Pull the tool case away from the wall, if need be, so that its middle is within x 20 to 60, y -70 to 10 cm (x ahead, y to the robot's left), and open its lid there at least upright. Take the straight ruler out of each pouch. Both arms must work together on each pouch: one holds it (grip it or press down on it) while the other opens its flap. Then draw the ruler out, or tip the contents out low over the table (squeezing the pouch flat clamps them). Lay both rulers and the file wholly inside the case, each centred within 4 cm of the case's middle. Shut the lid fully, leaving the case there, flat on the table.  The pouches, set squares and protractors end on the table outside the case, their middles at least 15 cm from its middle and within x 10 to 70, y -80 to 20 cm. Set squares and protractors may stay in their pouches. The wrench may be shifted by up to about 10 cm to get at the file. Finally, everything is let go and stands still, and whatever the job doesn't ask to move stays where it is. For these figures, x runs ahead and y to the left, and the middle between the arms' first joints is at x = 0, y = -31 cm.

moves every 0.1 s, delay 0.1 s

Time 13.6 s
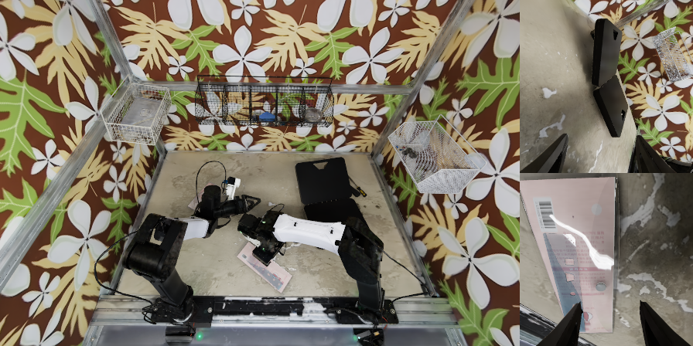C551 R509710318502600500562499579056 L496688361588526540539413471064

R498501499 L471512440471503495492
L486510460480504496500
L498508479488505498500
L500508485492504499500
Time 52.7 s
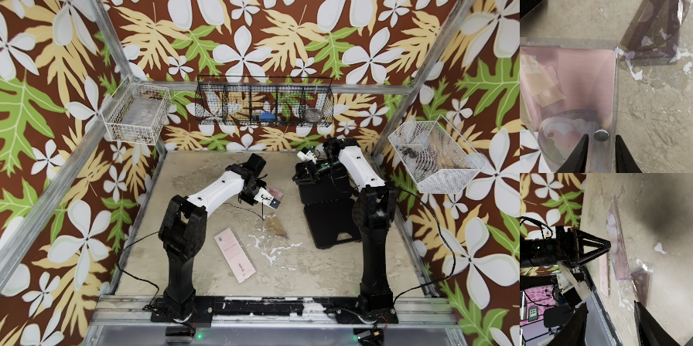C551 R535675380414549485544586527045 L503694373529592525442537428027

L536463499514528494490
L533469499512523495490
L522477500509516495490
L513483501506510496490
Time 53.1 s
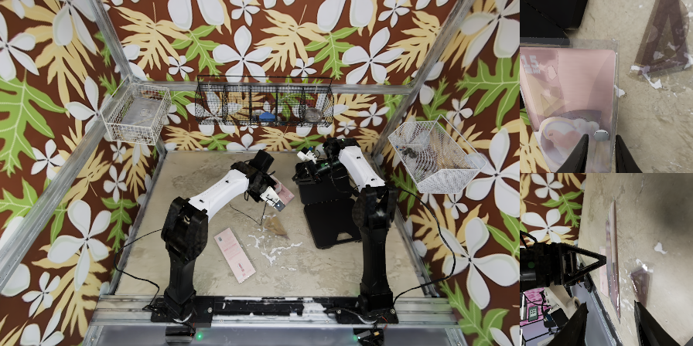C551 R535675380414549485544586527045 L511688373537589526430545445027

L507487501504507497490
L506487502504505497490
L506487502503504496490
L506485502503503496490
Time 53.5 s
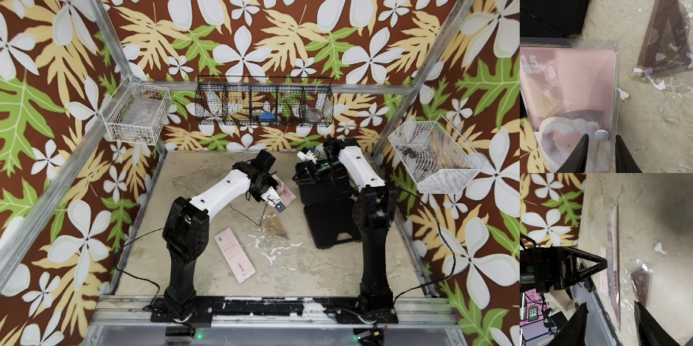C551 R535675380414549485544586527045 L513688372538589525427546449027

L505486502503503496490
L503488502503502497490
L501492501502501498490
L500493501
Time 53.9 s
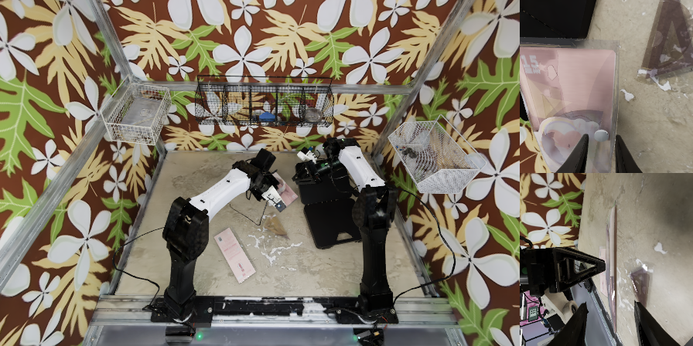C551 R535675380414549485544586527045 L514686372541588525427548452027

L500493501
L500493501
L500494500
L500494500
L500494500
L499497500
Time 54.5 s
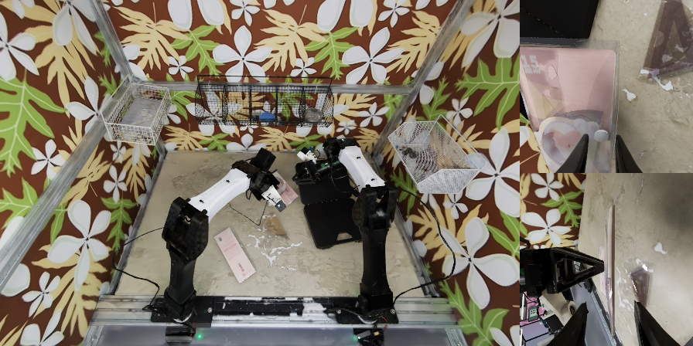C551 R535675380414549485544586527045 L514685373542587526427549452027

hold
hold
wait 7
R489504502501501500500
R478509504503502500500
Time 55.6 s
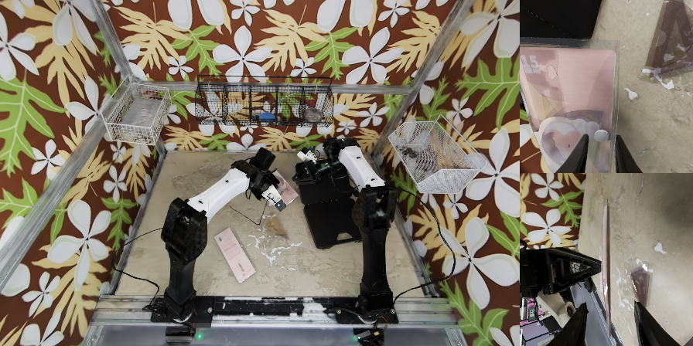C551 R535675380414549485544586527045 L514684373542587527427550453027

R472512502502502500500
R471506499503501501500
R476497497505501501500
R480495494504501501500
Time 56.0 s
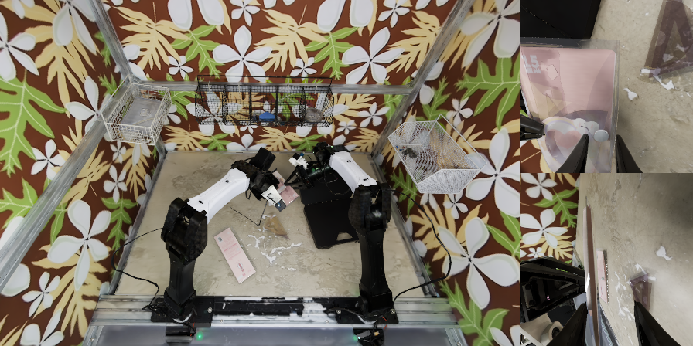C551 R527683379415549483545586524045 L514685373542587527427550453027

R488493496504501501500
R493491498504501501500
R498489501504501501500
R500488500503501500500
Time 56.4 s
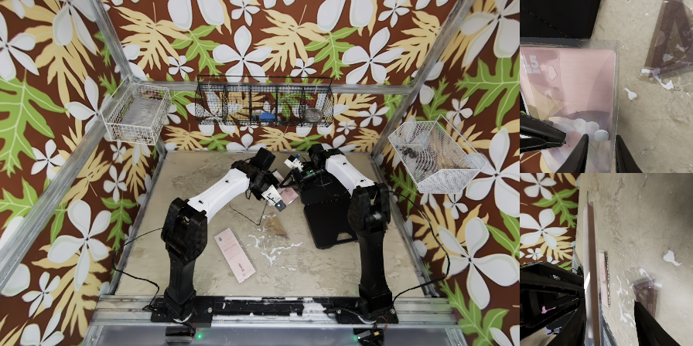C551 R523684378414549483544586524045 L514685373542587527427550453027

R500488499503501500500
R500487499503500500500
R500488499503500501500
R499492499
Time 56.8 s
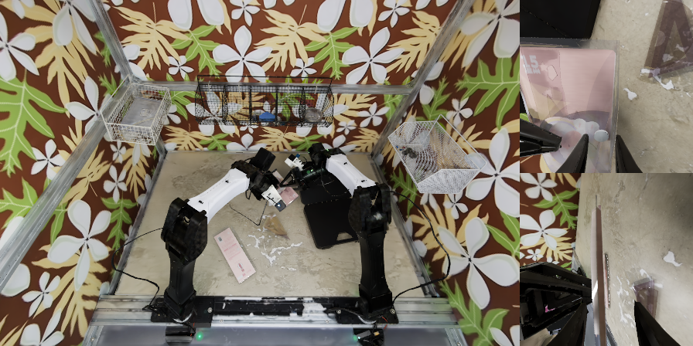C551 R523683378414549484545586525045 L514685373542587526427549453027

R499497499501500500460
R499500499500500500460
R499502499500500500475
R500503499499500500487
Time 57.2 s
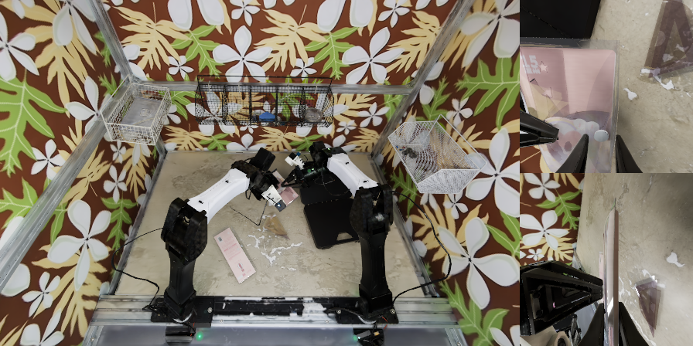C551 R523681378414549485544586527013 L514685373542587527427550453027

R500502499499500500487
R500502499500500499487
L508489508509501489490
L515478516518501477490
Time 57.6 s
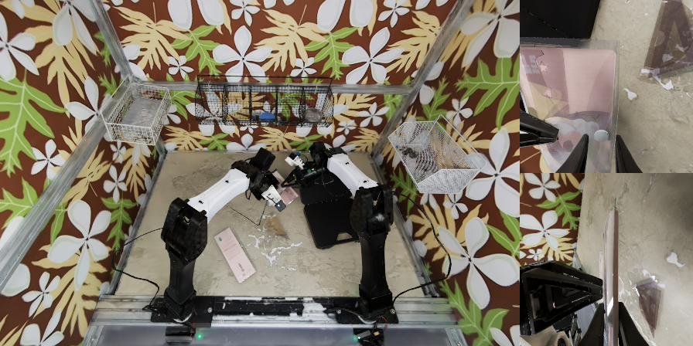C551 R523681378414549485544586527013 L514685373542587527427550453027

L514475513522502471490
L512470512523502469490
R500498500 L509471509522502470490
R500498500 L507473507521502471490
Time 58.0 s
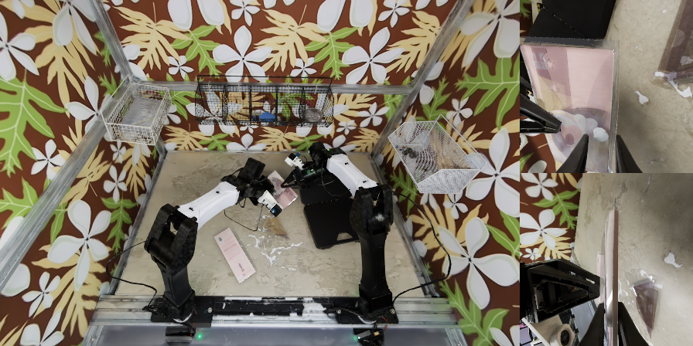C551 R523682378415550485545585528013 L513686372560570539441571462027

L502485502516501477490
L498495497511500482490
R501498501 L499495499507501488514
R501498501 L501495500504501493512
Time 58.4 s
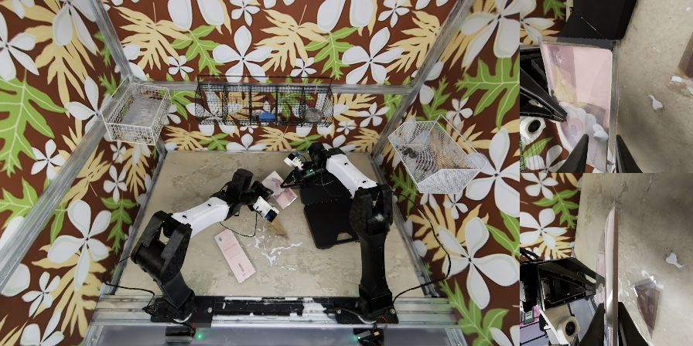C551 R522682377415550485545585528013 L512686371570555546454583470027

R501498501 L503495501502501496510
R501498501 L504493502502501496500
R501498501 L504493502502501496500
R501498501 L503493502502501497500
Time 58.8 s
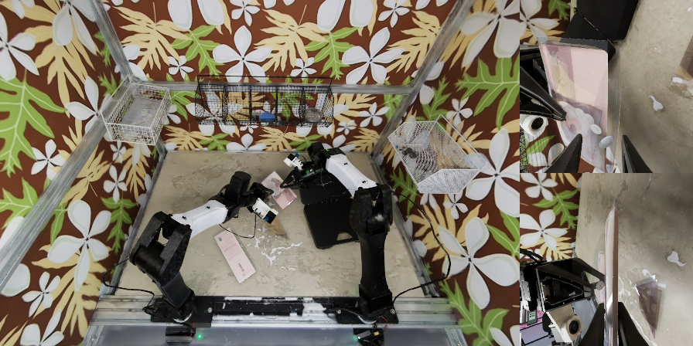C551 R522681377415550485545585526013 L512687370571553547456585471038

L505496504502501496506
L505500505503501497506
L505507504501500498509
L505514503500500499506
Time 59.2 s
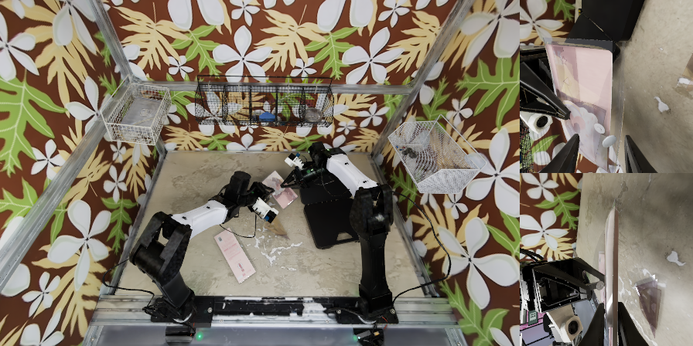C551 R523681377414550485545586526013 L512685371572550547458586473045

L504515503
L502514502
L498514498
L494515495498501501500
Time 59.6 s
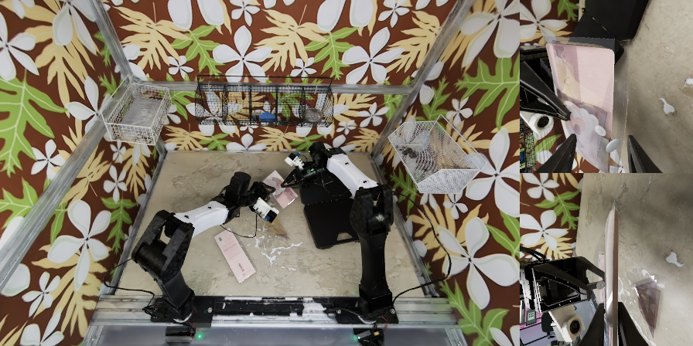C551 R523681377414549485545585527013 L513686372573548549459588475049

L491517492
L488516492
L488513494
L488509495501500501500
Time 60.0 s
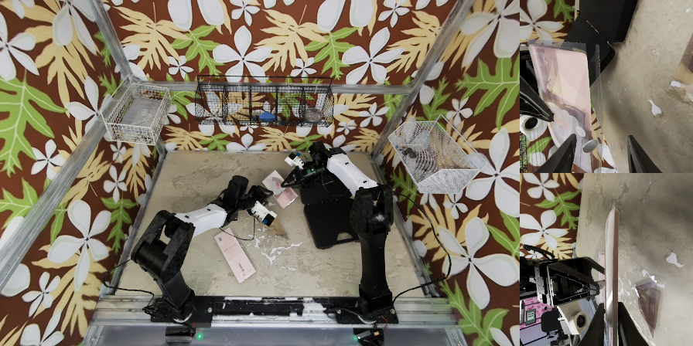C551 R523681378414549485545585527013 L511690370573549547459587473049

L490509495
L491512495
L491516495
L490519494499500502500
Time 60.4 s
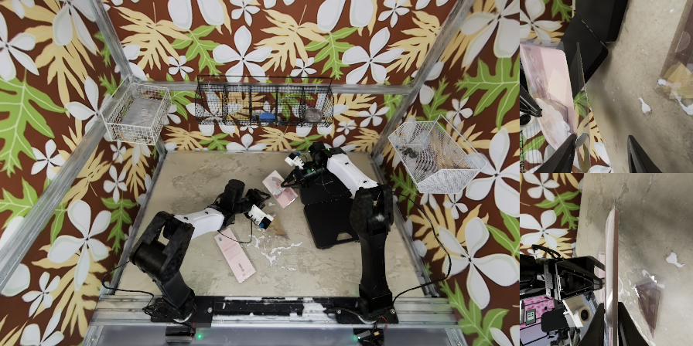C551 R523681378414550485545585527013 L508693368574548547460588473049

L492516496
L495511498499500503500
L497508500
L497509499499500503500
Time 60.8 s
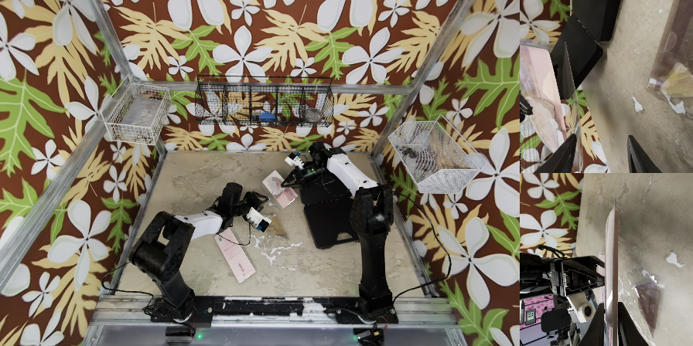C551 R523681378414550485545585527013 L506695367574548547460588473049

L497508499499500503500
L497509499499500503500
L497509499499500503500
L497508499
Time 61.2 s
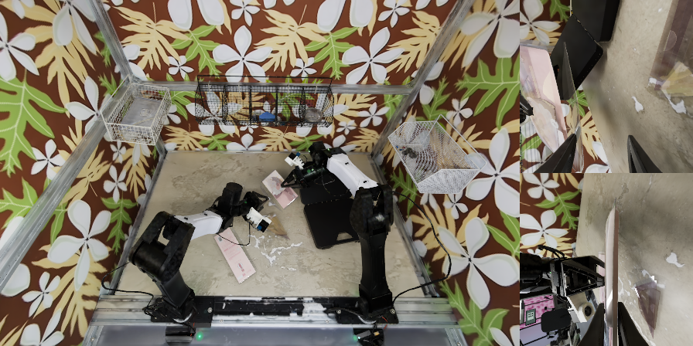C551 R523681378414550485545585527013 L507695367574548548460588474049

L499510501
L502512503499499501500
L503515504
L505514505
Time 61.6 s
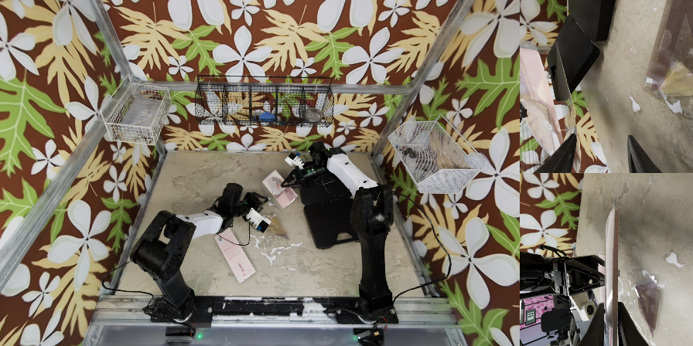C551 R523681378414550485545585527013 L506697367573549547458587474049

L507511506
L508509506
L509508507499499500500
L511507507
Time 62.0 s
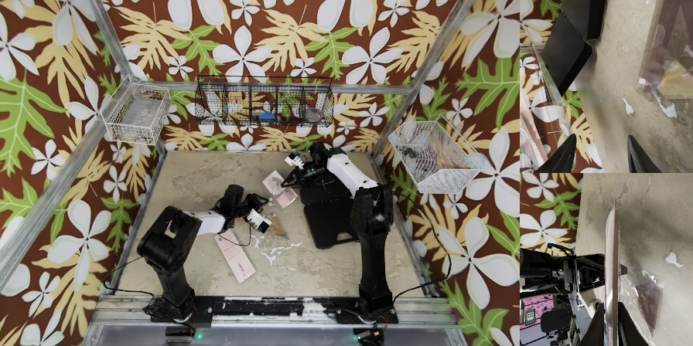C551 R523681378414550486545585527013 L507702368573550547458586473049

L511502506
L510497505
L508494505
L507493505
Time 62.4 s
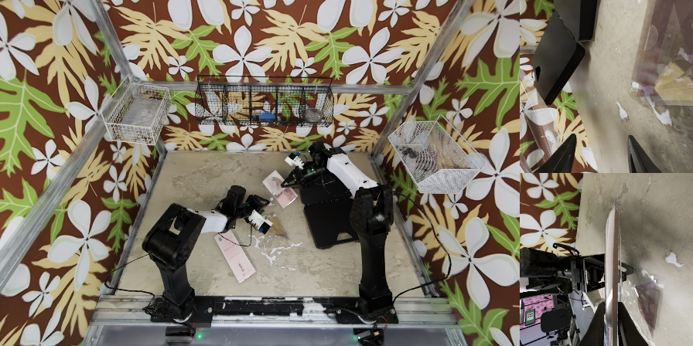C551 R523681378415550486545585527013 L508704368572552546457586471049

L500491498500500499500
L492488490499501499500
L484483485
L478478480
L476476483501500499500
L479479486
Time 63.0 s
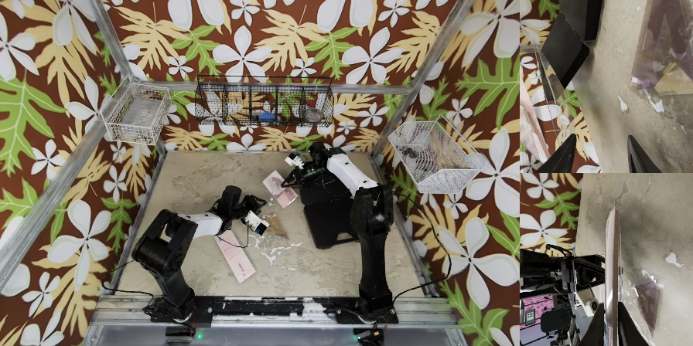C551 R523681378415550486545585527013 L502698365572550548458586472049

L487489488
L494496491
L498502492
L499502493
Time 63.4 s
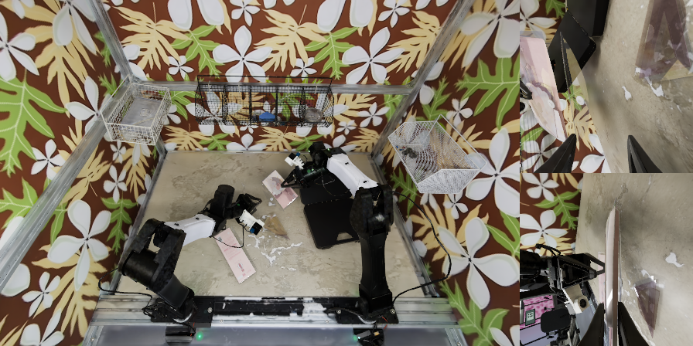C551 R523681378415550486545585527013 L499695364572550548458587472049

L499500494
L499500494
L499499495
L499498497
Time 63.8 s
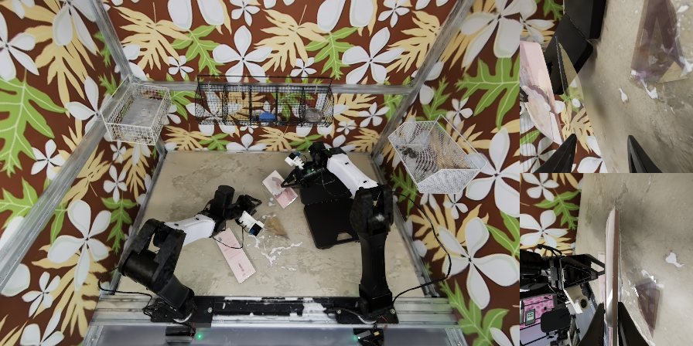C551 R523681378415550486545585527013 L499696363572551547458586472049

L499497499
hold
hold
hold
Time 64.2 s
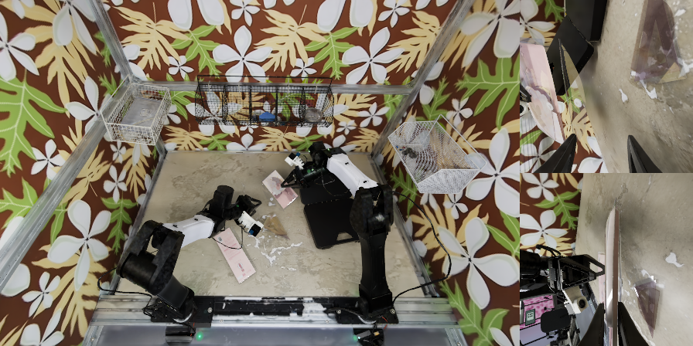C551 R523681378415550486545585527013 L499695362573551546458586472049

hold
R504509515502510491490 L497502493498498498500
R508517530504520482490 L494504486495497496500
R511522533506527476490 L495503488495497496500
R512517532508530473490 L499498496498498496500
R512511530510531473490 L502494503500499497500
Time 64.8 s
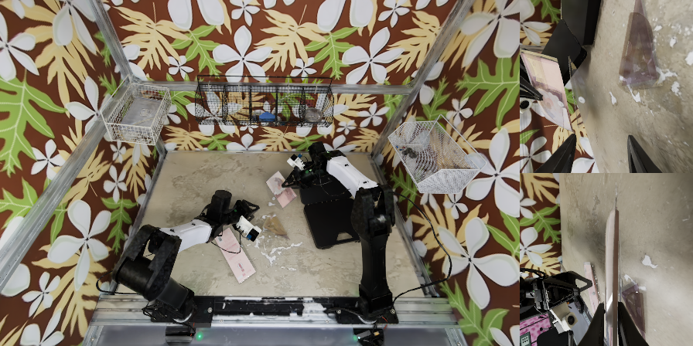C551 R525688382422563497561577517013 L497698358572552545459585468049

R513508532511531472490 L502495503500499497500
R515510533511532472490 L502496503
R517513532510532472490 L502496503
R512510528510528475490 L502496503
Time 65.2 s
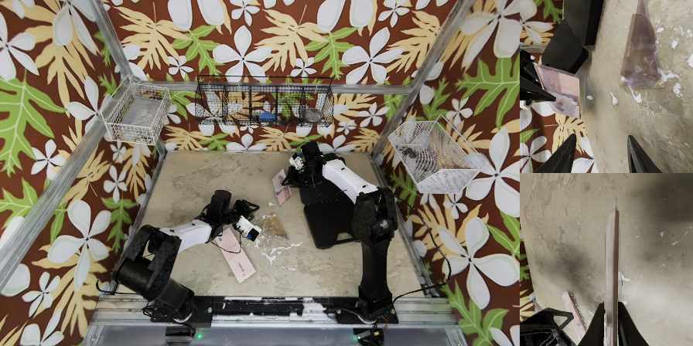C551 R526692388443580518582557503013 L497697358573552545460585467049

R506507526511524478490 L501498502
R503506526511518485490 L501499502
R501509527510513489490
R506520520506509492490
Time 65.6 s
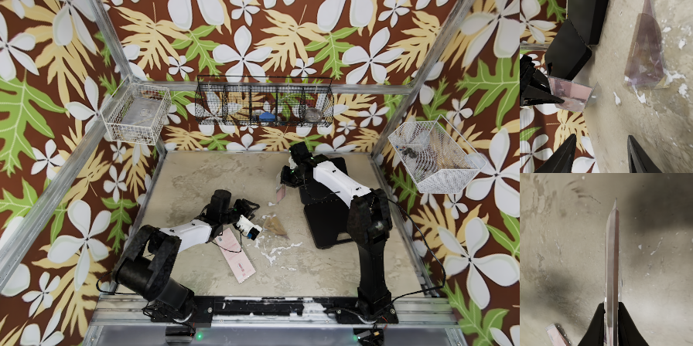C551 R525694392462587532590542491013 L498696358573550546461586467049

R508527513503507493490
R508521509503505495490
R507515507503504496490
R507512507503504496514
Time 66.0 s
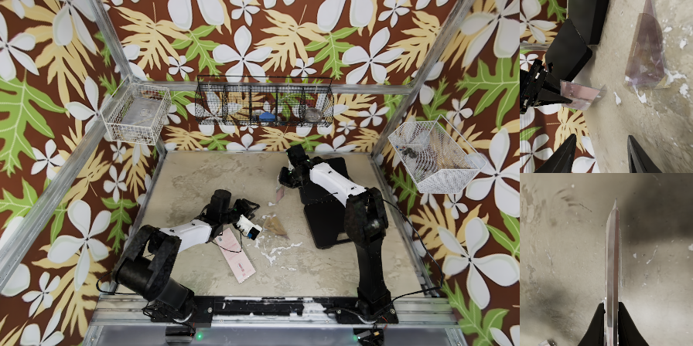C551 R526698394466588535591540488013 L498696358574550546462586467049

R508512505502503495507
R508511505502503495505
R507511505502503496500
R506509504501502496500
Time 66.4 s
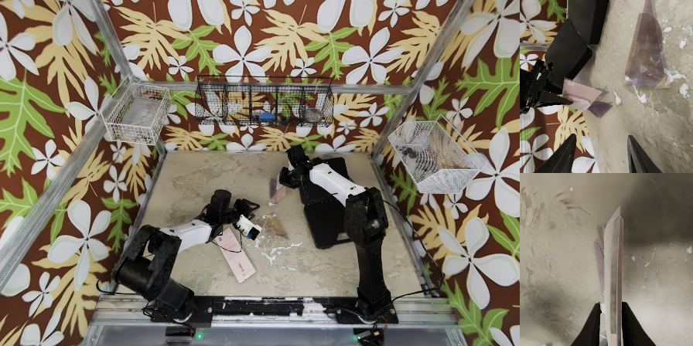C551 R526699395468588536591539487020 L498696358574550546462586467049

R504507503501502497500
R501504502
hold
hold
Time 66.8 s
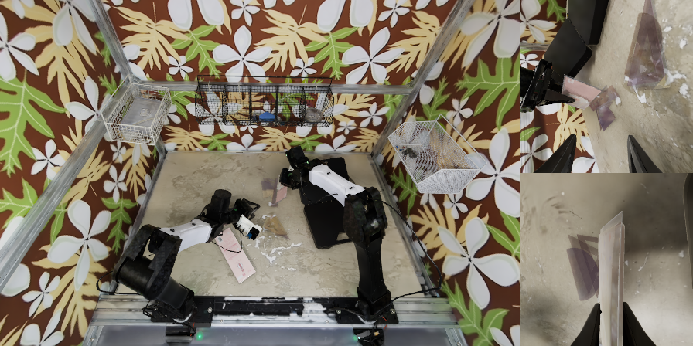C551 R528701396471588538592536486020 L498696359574550546462586467049

R499501499
R499502498
R499501498499499501479
R499501498499499501479
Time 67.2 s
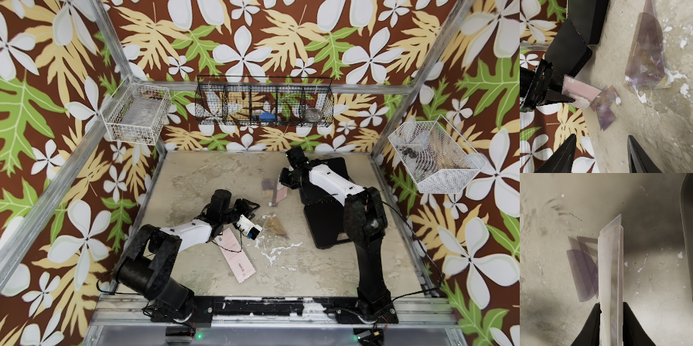C551 R527701396471587539592537486016 L498696359574550546462586467049

R503504496498500499489
R503504496498500499489
R503504496498500499489
R497504494495501493490
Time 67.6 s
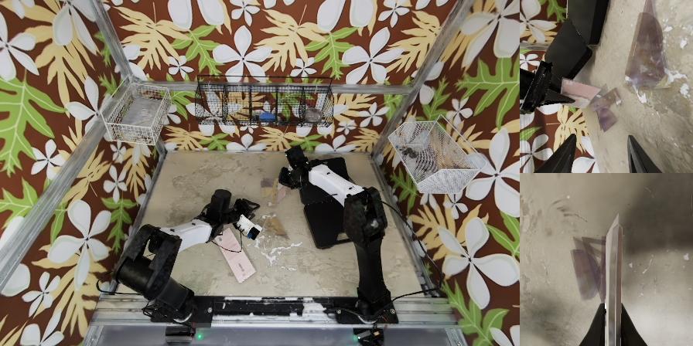C551 R527700397470587539592538487012 L498696359574550546462586467049

R490504491492502487490
R472496500495501491490
R457492505499500498490
R455486507502500508490
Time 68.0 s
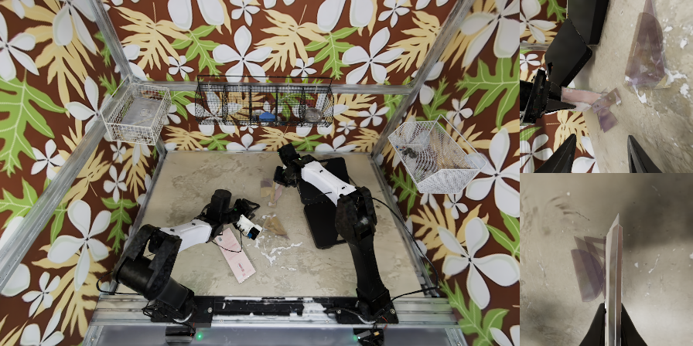C551 R521700397477590536594530486012 L498696359574550546462586467049

R456478511505500516490
R460475513506501522490
R458472516508501527490
R455476516510500529490
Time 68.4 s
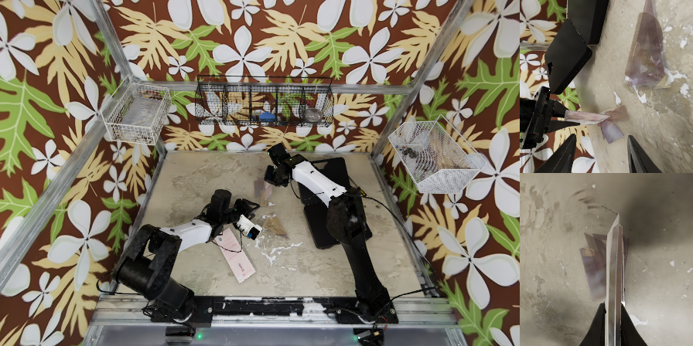C551 R511700399470588537591538485012 L498696359574550546462586467049

R454481512509499529490
R453482510509498529490
R452484507507498528490
R452486504507497528490
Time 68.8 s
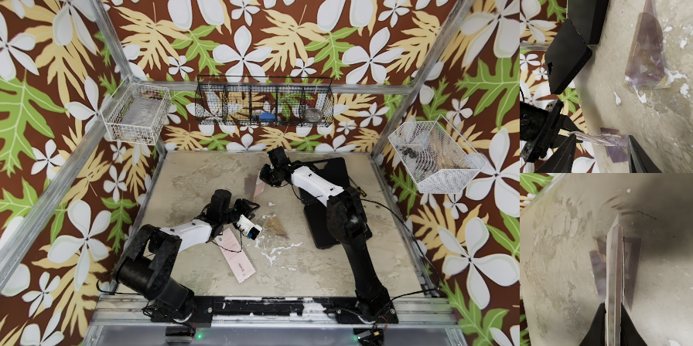C551 R502700403452576543580558486012 L498696359574550546462586467049

R451487504507496528490
R456491504508496527490
R462494505508496526490
R474496504508496525490
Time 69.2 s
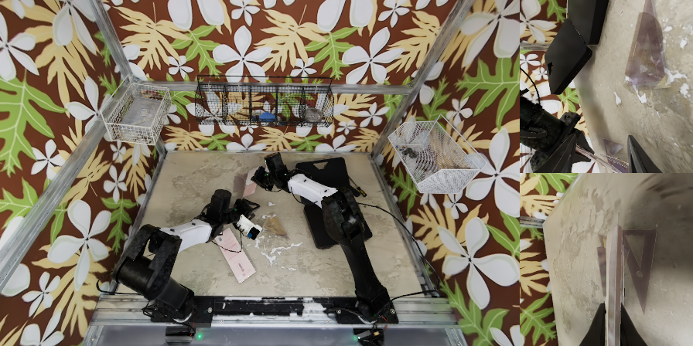C551 R492702403437563546566574488012 L498696359574550546461586467049

R483498502507496524490
R495512498503497518490
R504526495500498513490
R503524495499498508529
